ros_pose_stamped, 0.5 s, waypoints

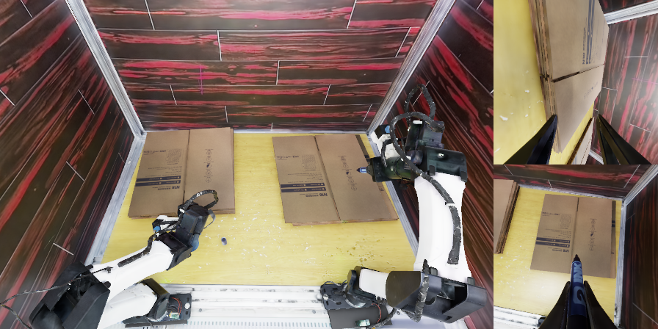R 283 -357 296, 57 5 -82, 9 -100 0, 18. L 288 214 97, 84 14 -52, 52 1 85, 56. Camera -120 35 874, 61 -3 -79, -6 -100 -1
right_pose: {position: {x: 0.2826, y: -0.3565, z: 0.2958}, orientation: {x: -0.954, y: -0.044, z: -0.297, w: 0.013}}
right_gripper: {position: 0.0177}
left_pose: {position: {x: 0.2885, y: 0.2144, z: 0.0972}, orientation: {x: 0.590, y: 0.641, z: 0.386, w: 0.302}}
left_gripper: {position: 0.0555}

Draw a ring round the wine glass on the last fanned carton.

right_pose: {position: {x: 0.2830, y: -0.3559, z: 0.2960}, orientation: {x: -0.954, y: -0.038, z: -0.296, w: 0.013}}
right_gripper: {position: 0.0000}
left_pose: {position: {x: 0.2761, y: 0.1750, z: 0.1272}, orientation: {x: 0.648, y: 0.585, z: 0.399, w: 0.281}}
left_gripper: {position: 0.0565}
